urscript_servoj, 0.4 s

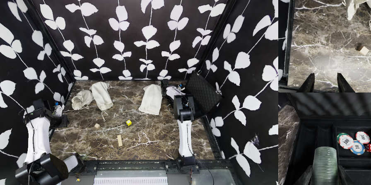R joints 7 135 102 -38 47 65, 511 -374 51, 29 -71 -64, -93 -38 0, 39. L joints 30 66 60 -65 8 20, 218 407 171, 34 4 -94, 15 -99 1, 40. Camera -120 -39 877, 63 -1 -77, -1 -100 1
servoj([0.1286, 2.3493, 1.7786, -0.6697, 0.8259, 1.1372]) # right
rq_move(147) # right
servoj([0.5260, 1.1454, 1.0538, -1.1418, 0.1404, 0.3569]) # left
rq_move(143) # left

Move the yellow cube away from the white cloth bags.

servoj([0.1256, 2.3802, 1.7834, -0.6660, 0.8253, 1.1353]) # right
rq_move(165) # right
servoj([0.5334, 1.1407, 1.0653, -1.1724, 0.1353, 0.3733]) # left
rq_move(141) # left
